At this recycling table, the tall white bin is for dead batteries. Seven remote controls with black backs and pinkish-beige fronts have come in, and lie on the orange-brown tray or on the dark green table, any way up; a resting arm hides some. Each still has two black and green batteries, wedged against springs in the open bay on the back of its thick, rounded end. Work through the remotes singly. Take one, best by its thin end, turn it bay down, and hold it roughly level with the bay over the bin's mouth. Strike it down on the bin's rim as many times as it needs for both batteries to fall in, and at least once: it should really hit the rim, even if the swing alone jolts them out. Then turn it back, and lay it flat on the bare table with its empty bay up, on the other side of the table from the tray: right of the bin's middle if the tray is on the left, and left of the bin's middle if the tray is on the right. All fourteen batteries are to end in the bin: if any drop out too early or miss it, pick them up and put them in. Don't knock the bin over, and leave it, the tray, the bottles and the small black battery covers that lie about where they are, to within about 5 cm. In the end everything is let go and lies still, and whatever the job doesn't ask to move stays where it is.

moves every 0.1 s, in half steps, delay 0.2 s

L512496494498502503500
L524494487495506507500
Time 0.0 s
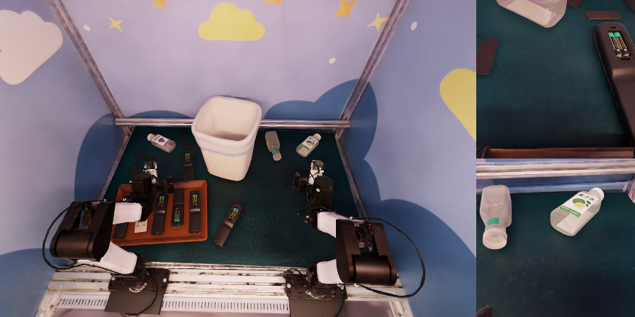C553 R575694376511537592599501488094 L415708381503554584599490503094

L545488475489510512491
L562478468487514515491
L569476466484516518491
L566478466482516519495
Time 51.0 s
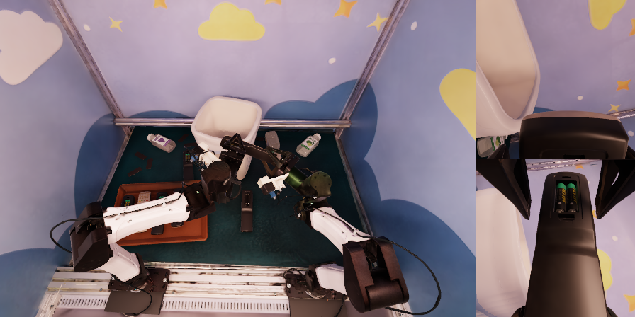C553 R522641363427475563526404492048 L500635368525497597523403492071

R502488504504496498490 L477516419498498506500
R504472508512494494490 L463534439494496515500
R505464513517490490490 L454546465492496521500
R512454528529488484490 L441560500487500532500
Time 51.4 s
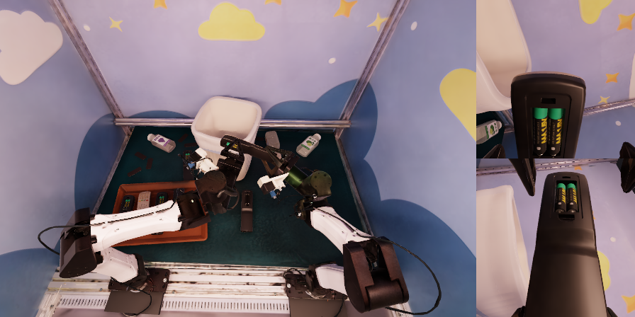C553 R522639363426474562526404490048 L499632357528496596520403490075

R515450538538488478490 L436574521482504539500
R514458549543490474490 L433584536477506543500
R512466553545494471490 L440594536473510545500
R511476560548498470490 L447604529467514546500
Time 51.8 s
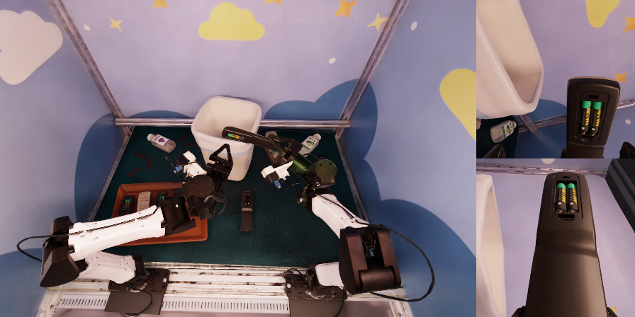C553 R524631369423470556520405477048 L489634356528501596528404493075

R514484566548500470490 L451610524466516544500
R518492572548504470490 L449612520463516542500
R520500576549506473490 L446614518461516541500
R521504574549508473490 L444612514461516541500
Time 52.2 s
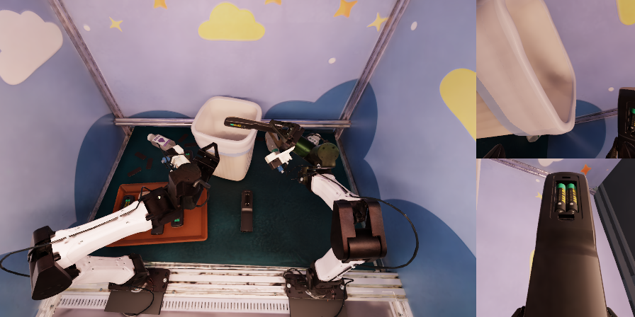C553 R526625380418467548508412454048 L478641362529516594541409503075

R523506575549508476490 L443612511459516540500
R526506570549508476490 L441610507459518540500
R527504569548508478490 L441606507458518539500
R528506567548510478490 L439600506456518537500
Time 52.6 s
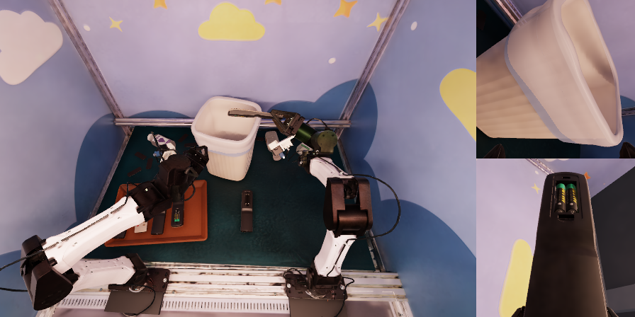C553 R529624393416465541497427432048 L468651367529535589553416515075

R530508565547510479490 L441590507456520535500
R526512567546512484490 L444582514458522531500
R524516569544514487490 L446580518456522530500
R520518571543518491490 L446584520455524529500
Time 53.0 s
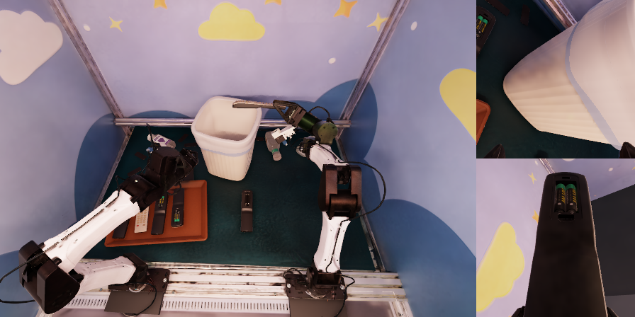C553 R533622403414462534488450414048 L456661370527554580564428527075

R518518572542520496490 L449580523454526526500
R514518574542522503490 L451578527455526525500
R511520574540526509490 L453578528455528525500
R513518561523522512490 L458580531455528522500
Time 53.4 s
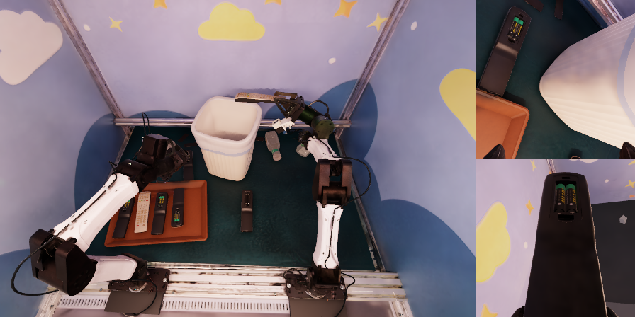C553 R534623412413459527481477405048 L446669376524570567573441536075

R510514544507516510490 L460580533456526520500
R508506530497510510490 L462582532459526520500
R510500524496508509490 L465584532459526520500
R509502526493506510490 L471586533460526521500
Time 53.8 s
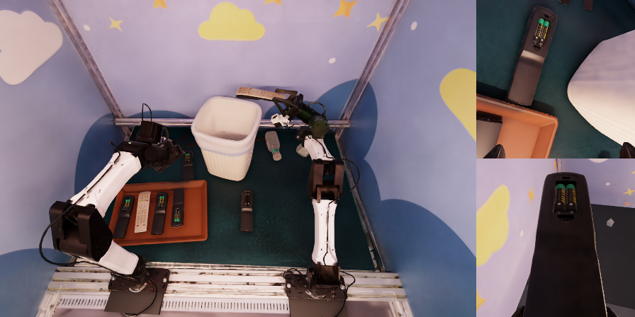C553 R535625418415454526474494404048 L438676385523583551580454538075

R509506526491506509490 L473586537462524522500
R507510525490506507490 L479588536465524524500
R505514521489504505490 L482588536467524526500
R504514515492502504490 L486588537470524528500
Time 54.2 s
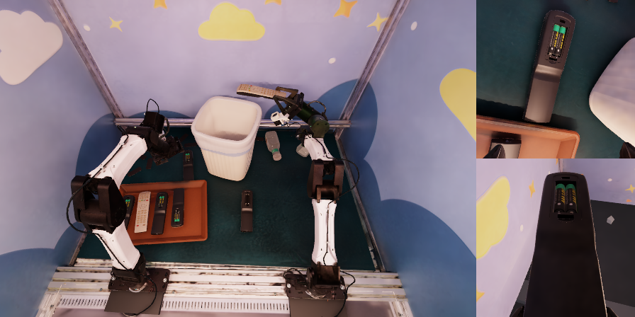C553 R536623419417451527472495404048 L434684395520590537587466535075

R500514510494500501490 L488586538473524530500
R499512504 L488572516477518525500
R499508502 L493568510480516525500
R498504499 L501562506480516525500
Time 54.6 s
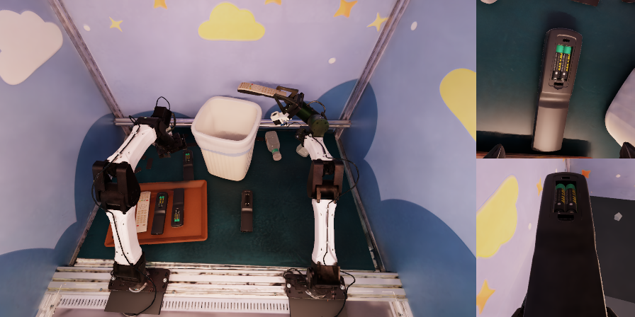C553 R536624421418450530471491405048 L434692406515594529593477528075

L508560516484518526500
L505562506483514520500
L500564493482512522500
L497558490483510520500
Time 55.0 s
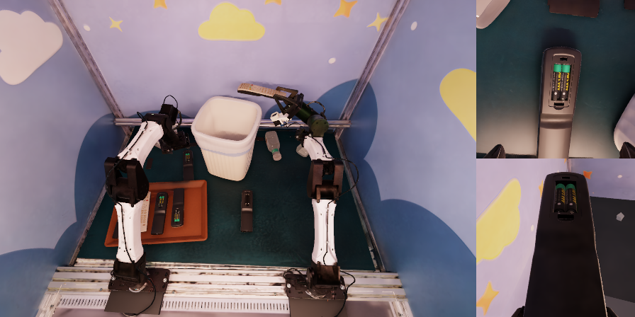C553 R536625421419451530471490405048 L435695412509596528596484522075

L500550497486508520500
L501550498486508517500
L499552494487508515500
R498498496 L497554490484508516500
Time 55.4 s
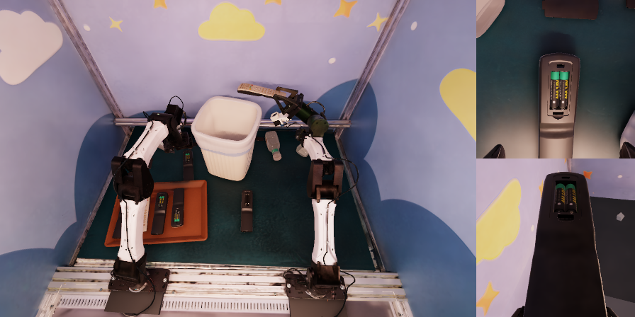C553 R536625422419451531471490405048 L437697414505596527598489518075

R498498496 L498554489486506517500
R498498496 L500554493487506515500
R498498496 L499552487485506514500
L497548488485504511500
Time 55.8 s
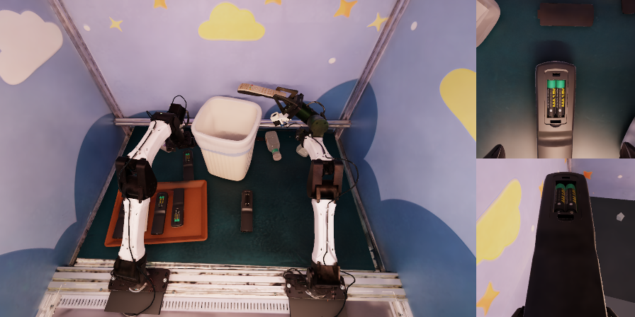C553 R536625422419451531471490405048 L438698416503596528598492516075

L492546484485504511500
L490546483485502511500
L490548480485502511500
L491548481486502510500
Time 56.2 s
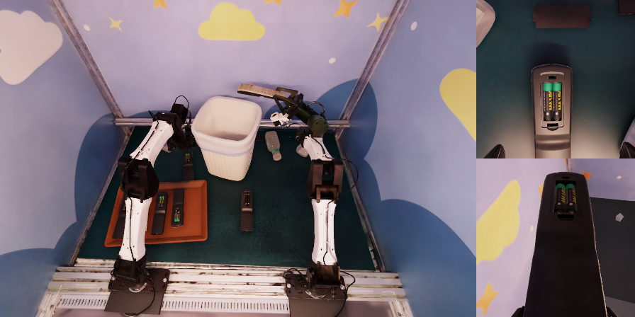C553 R536625421418451530471490405048 L439698417502596528599494514075

L493544483487502508500
L496536485488502506500
L497524488492502504500
L497510493
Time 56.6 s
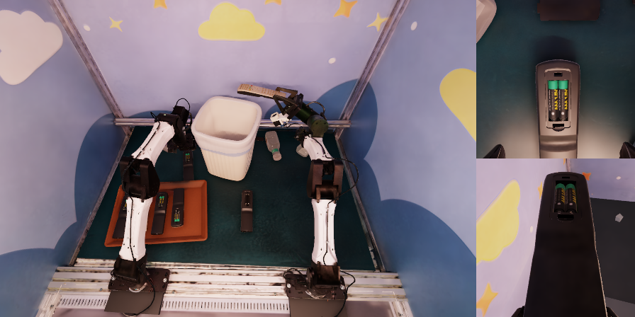C553 R536626421418451530471490405048 L438702415499597525599497514075

hold
L500492503
L500492503
L500492503
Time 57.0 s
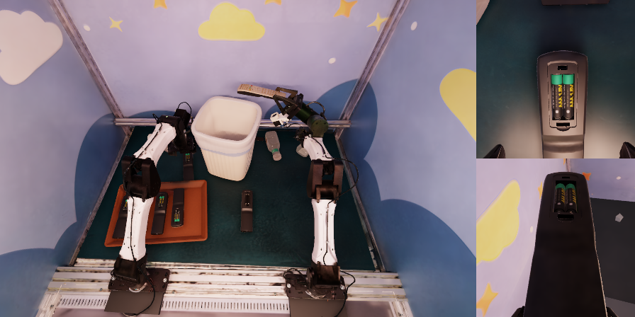C553 R536626421418451530471490405048 L438705414498598521599500513075

R501496498 L500492503
R501496498 L500492503
R501496498 L500492503
L500492503
L500492503
L500492503
L500492503
L500492503
L500492503
L500494503
L500494503
R490526500496492485490 L500494503
R478554499493484473490 L502494501
R472580502489478460490 L500494500
R471606509485474455490 L500494500
R474626519486490478490 L500494500
R477632523488504506490 L501494498
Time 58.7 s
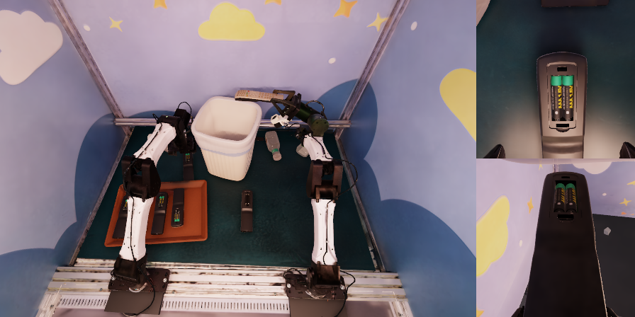C553 R533629419411461523477495403048 L438705414498598521599499513075

R495558514488500499490 L501494498
R511452495500490483490 L500496500
R517420493498494486490 L500496497
R530420499496508512490 L500500497
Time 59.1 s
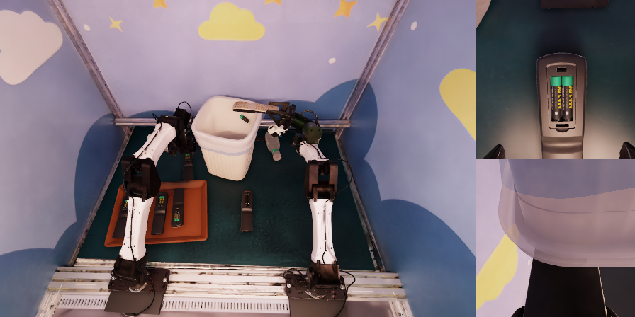C553 R531641421409465523478492403048 L438705414498598522599499513075

R534456517487518532490
R533446519495522545490
R517470510501512523490 L500504500
R503492500504500498490 L500504500
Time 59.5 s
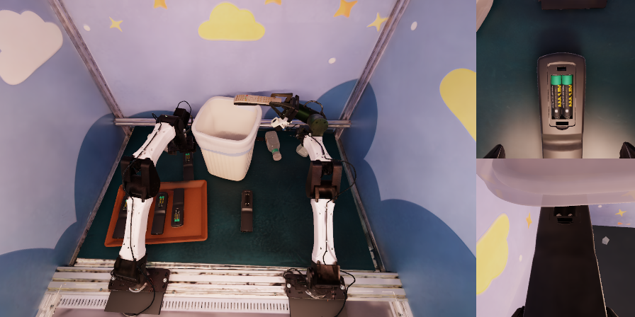C553 R533632420410464524478490403048 L438704414498597522599499513075

R486524495503488475490 L500504500
R480556498500480463490 L500504500
R477596511497492483490
R478632524489506509490
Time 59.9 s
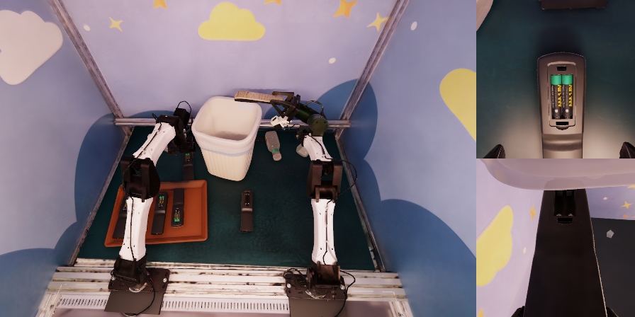C553 R533629419410463523478494403048 L438704414498597522599499513075

R497574522483502500490
R512462501494492484490
R523400489505496489490
R532400493503508512490
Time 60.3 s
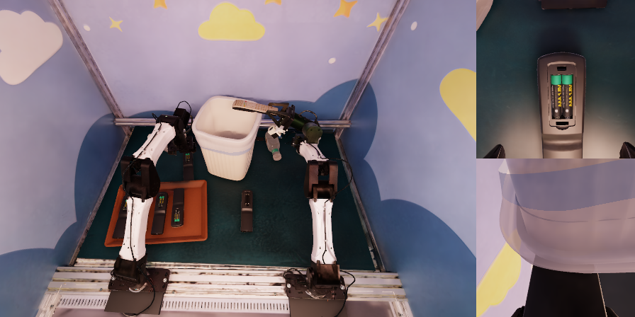C553 R531643421409466524479488403048 L438704414498597522599499513075

R536456516490518535490
R531466522493522547490
R525460510502520538490
R520446497511516525490
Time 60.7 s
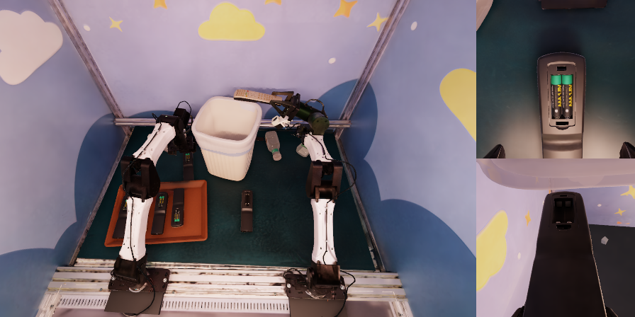C553 R533631420410464524478490403048 L438704414498597522599499513075

R510438485517510514490
R506442485516508509490
R503452485514506508490
R503460490510504507490
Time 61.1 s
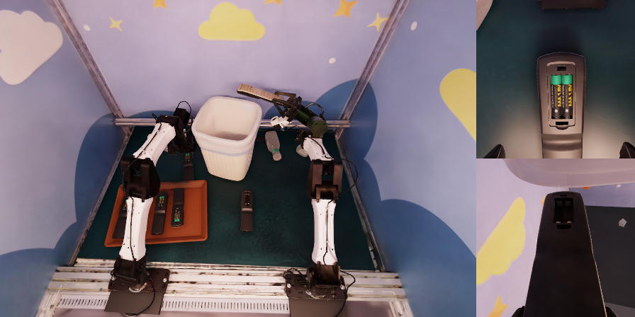C553 R536630422416455531473485405048 L438704414498597522599499513075

R501466491508504506490
R500476493506502502490
R501486496
R501496498
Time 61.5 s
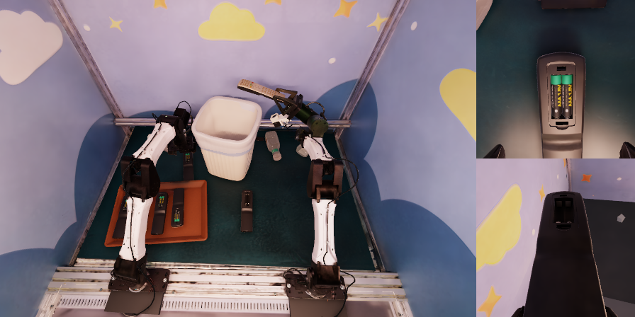C553 R536626421418452530472488405048 L438704414498597522599499513075

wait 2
R509504501492500504490
R517506500486502510490
R533510499472502519490
R548514498461502527490
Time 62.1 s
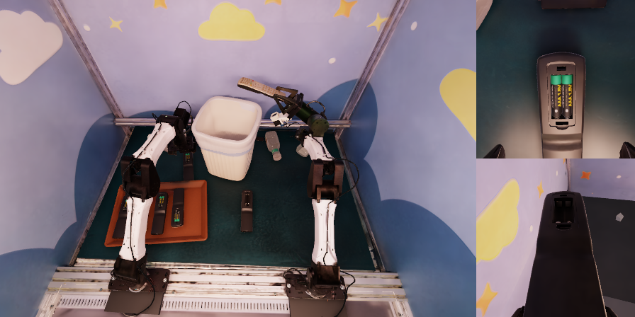C553 R536625421418451531471489405048 L438704414498597522599499513075

R556518493458502531490
R566520490456504535490
R571524487456506537490
R568526484455506539490
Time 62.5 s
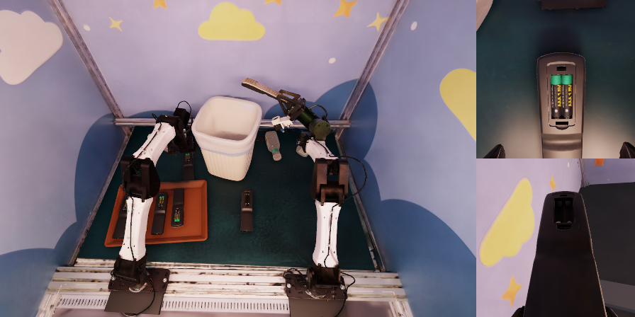C553 R541626420425449541472469409048 L438704414498597522599499513075

R564528479457506540490
R563530477458504541490
R563536474458504541490
R564540472460506543490
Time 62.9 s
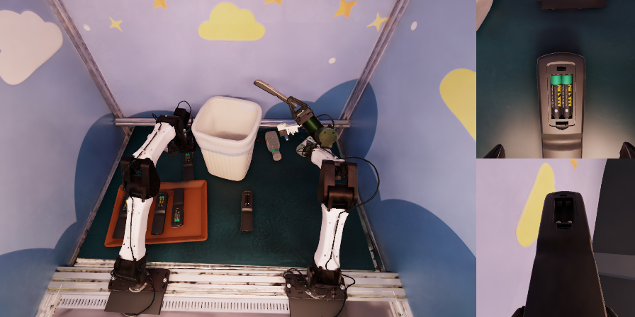C553 R550630417437447557475445421048 L438704414498597522599499513075

R562544468460506543490
R559546466460506543490
R557548462459504544490
R554552462459504544490
